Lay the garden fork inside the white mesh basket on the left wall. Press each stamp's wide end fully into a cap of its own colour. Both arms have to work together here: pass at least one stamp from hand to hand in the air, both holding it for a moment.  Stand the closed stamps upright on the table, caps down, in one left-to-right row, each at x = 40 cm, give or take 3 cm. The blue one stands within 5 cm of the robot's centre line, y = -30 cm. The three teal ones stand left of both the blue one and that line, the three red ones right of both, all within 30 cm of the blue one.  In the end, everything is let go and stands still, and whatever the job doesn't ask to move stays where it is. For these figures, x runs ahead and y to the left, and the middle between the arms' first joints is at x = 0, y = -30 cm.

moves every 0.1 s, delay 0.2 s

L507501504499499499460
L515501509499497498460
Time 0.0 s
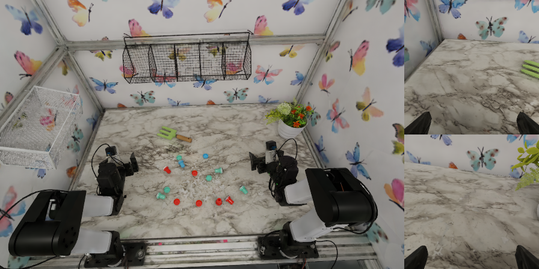C552 R563685368477529593597496525093 L411678358479527594597500522094

L525502516498494494466
L528499523498489491486
L517498518499488492493
L515500516498485492500
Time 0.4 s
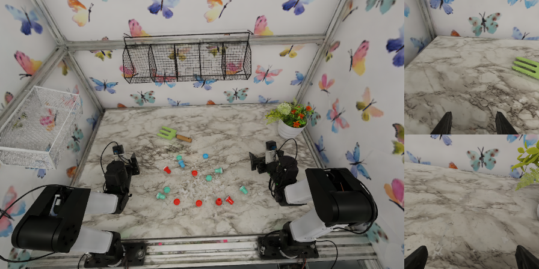C552 R563685368477529593597496525093 L419679361481530593598498521045

L516505516496483491500
L513504514496485492500
L517503515496485491500
L518505514495483490500
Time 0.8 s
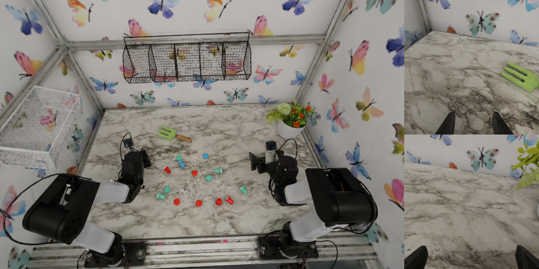C552 R563685368477529593597496525093 L428679368476533591595491529042

L523506518494481489500
L527507518494482488500
L522509515493480488500
L519511512492480489500
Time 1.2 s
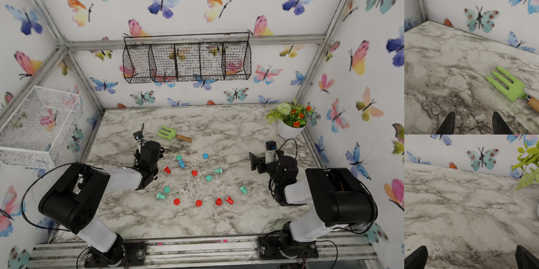C552 R563685368477529593597496525093 L438678376470539587590481539042

L518512510492480490500
L517511508492481490500
L515511506491481490500
L514510505491481491500
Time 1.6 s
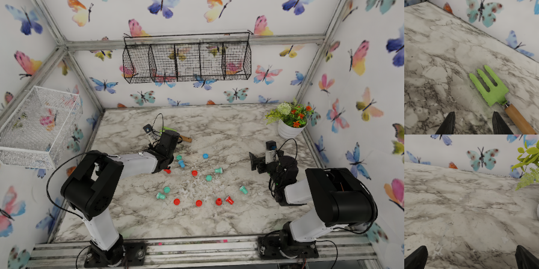C552 R563685368477529593597496525093 L448679383465548580580471552042

L512510504491481491500
L511511502491482492500
L509512501491482492500
L509512500491483491500
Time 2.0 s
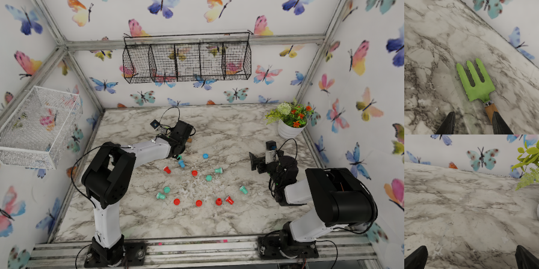C552 R563685368477529593597496525093 L456680389461557572567464565042

L509514498490484491500
L507515496490485491500
L503514493491488494500
L501514492492490495500
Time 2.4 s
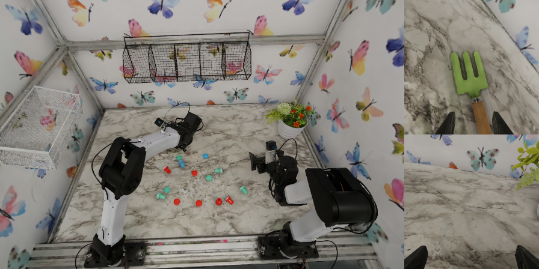C552 R563685368477529593597496525093 L461682393458565563552460576042

L501513492492491496500
L503512496493491496500
L501510496494493497500
L500511495494494499500
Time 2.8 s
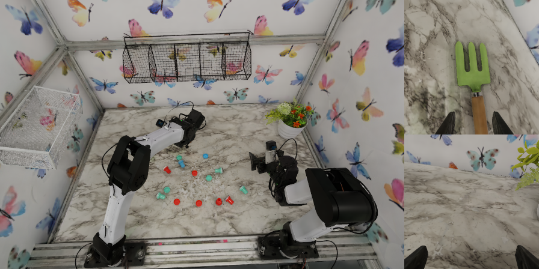C552 R563685368477529593597496525093 L463684393458571557541459582042

L500511494494495499500
L501510497495495500500
L499509496496496501500
L497508495496498502500
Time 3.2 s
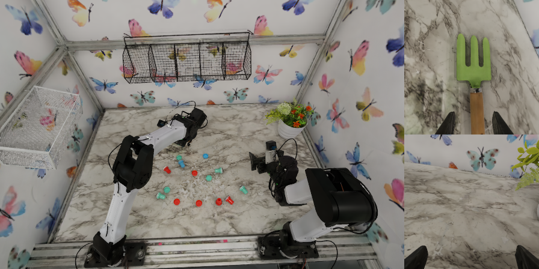C552 R563685368477529593597496525093 L465686394459574553535459584042

L496506494496499502500
L496505495497499502500
L496505495497499502500
L496505495497499503500
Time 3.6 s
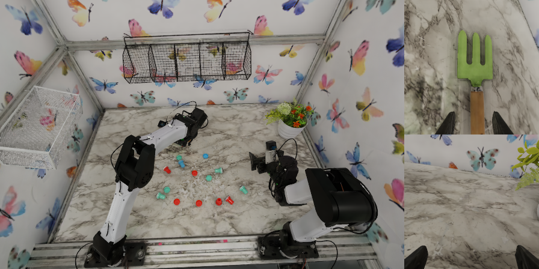C552 R563685368477529593597496525093 L466687394459575551533460585042

L497504496497499503500
L497504497498499502500
L498502499
hold
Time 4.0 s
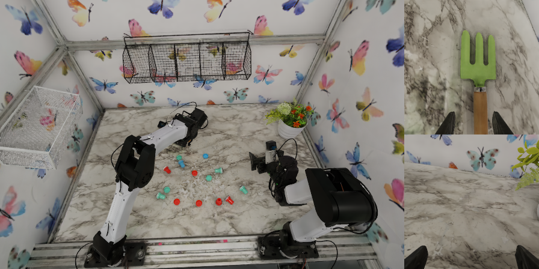C552 R563685368477529593597496525093 L465688393458576550533462586042

hold
hold
L500498501
L500498501
L500498501
L500498501
L500498501
L500498501
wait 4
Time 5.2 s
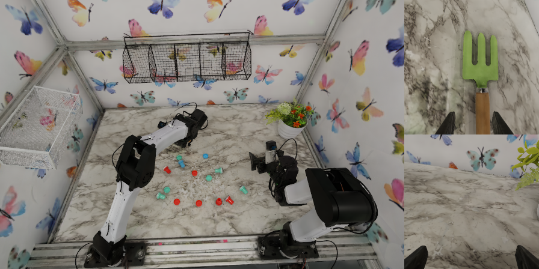C552 R563685368477529593597496525093 L465688393457576549533462587042

hold
L500500503
L500500507
L500503510
L499508511
L499513511
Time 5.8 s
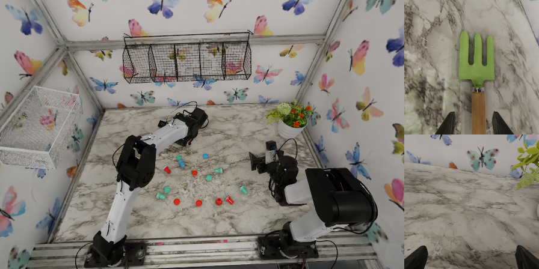C552 R563685368477529593597496525093 L466687394457575550532461586042

L497516513498500502500
L497520513
L496523511
L497527510
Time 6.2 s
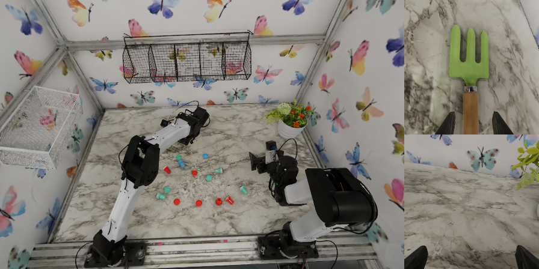C552 R563685368477529593597496525093 L467690398458575551532460586042

L498529511
L499520511
L498511509
L497503507
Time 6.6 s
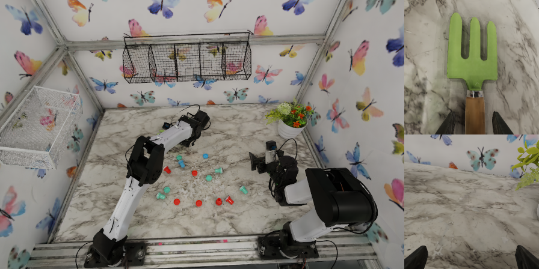C552 R563685368477529593597496525093 L467698400456576548532463587042

L497499508
L497500507
L497501506
L496502505
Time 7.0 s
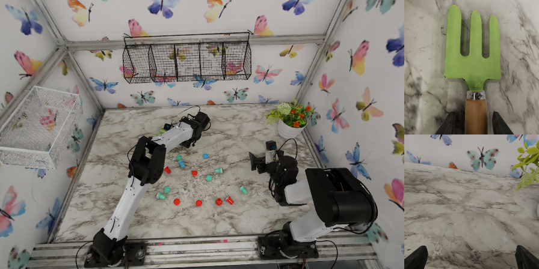C552 R563685368477529593597496525093 L468700401456576548532463587042

L496503505
L497504504500500500460
L498504503500500500460
L500502501500500500480
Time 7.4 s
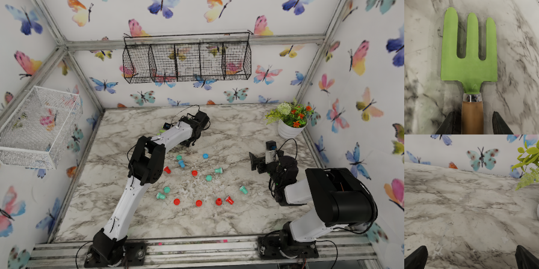C552 R563685368477529593597496525093 L467700402456575549532462587031

L500502500499500500480
L500502500499500500480
L500502499
L500502498
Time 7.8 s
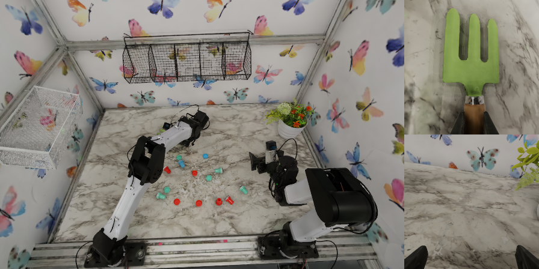C552 R563685368477529593597496525093 L467700402456575549532462587021

L499502498
L499493498
L499484498
L496469494499502501490
L493456491499504501490
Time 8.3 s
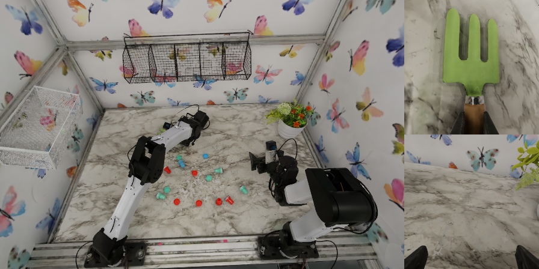C552 R563685368477529593597496525093 L467700402456575549532462587021

L483443481499507503490
L474427474499510503490
L480434481502509501490
L480434482503511501490
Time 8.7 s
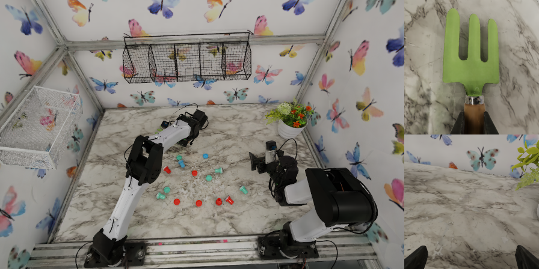C552 R563685368477529593597496525093 L463695398454576546538470588021

L478442478502513502490
L472445468498515505490
L469436468500516504490
L470430469501517504490
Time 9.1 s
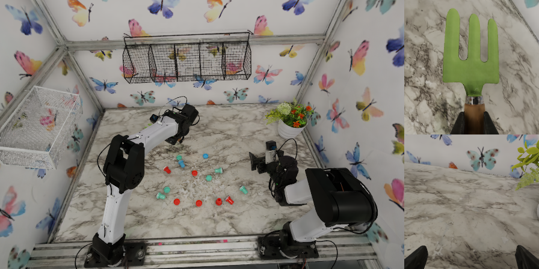C552 R563685368477529593597496525093 L454679390455575548548475584021

L469431467501517504490
L469436466499518505490
L468442463497518507490
L467446461496518507490
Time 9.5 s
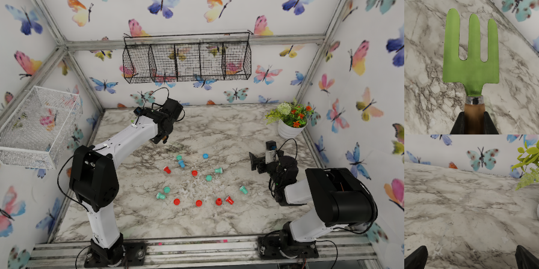C552 R563685368477529593597496525093 L444660380458574553560479577021

L467447459496518508490
L467447458495519508490
L468448457495519508490
L468448458495519507490
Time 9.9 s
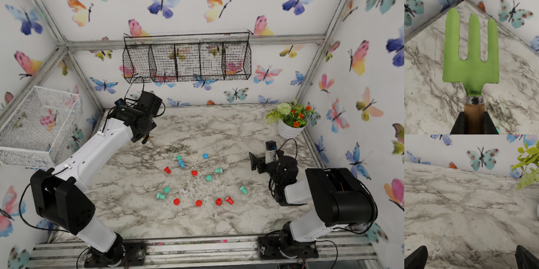C552 R563685368477529593597496525093 L433644369460573556572487568021

L470446459496520507490
L473447462497520506490
L477451463497521507490
L483459468497520506490
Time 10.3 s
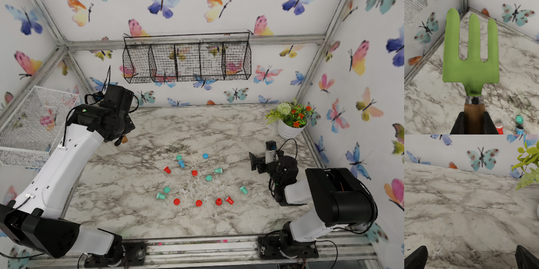C552 R563685368477529593597496525093 L421629358463573557582498557021

L487465472497520506490
L492472477498517504490
L496476480500514503490
L501481486502511501490
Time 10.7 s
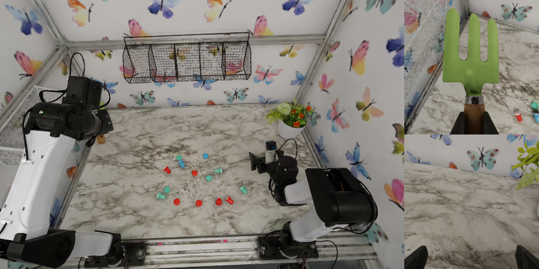C552 R563685368477529593597496525093 L413618350466574557589507545021

L505485490504508499490
L506486493505505498490
L506486495506504497490
L505485496507503497490
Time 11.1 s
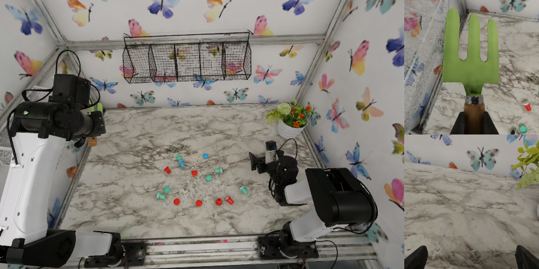C552 R563685368477529593597496525093 L411616346468576556592512536021

L505485497508502497490
L504486498507501497490
L503488500506501498490
L502493503504501499490
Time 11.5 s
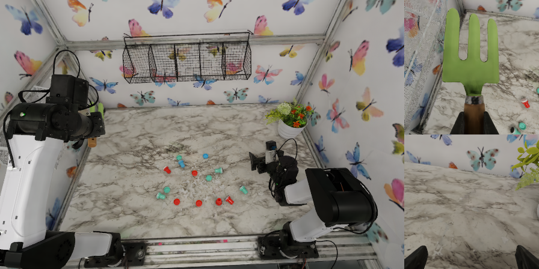C552 R563685368477529593597496525093 L412615345470576558593511535021

L501498504
L501501504
L500501502
L500502501
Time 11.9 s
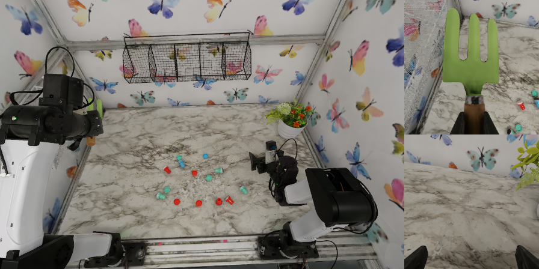C552 R563685368477529593597496525093 L412612345471574561594508534021

L500503501
L500503500
L500503500
L500503500
L500503500
hold
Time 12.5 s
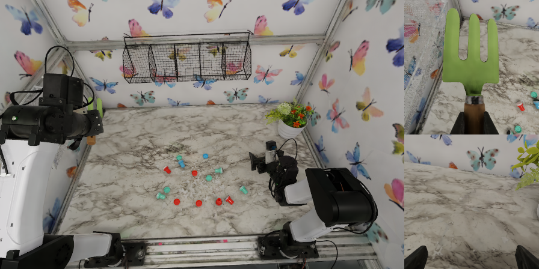C552 R563685368477529593597496525093 L412612345471573562594508534021

hold
hold
hold
L491497500
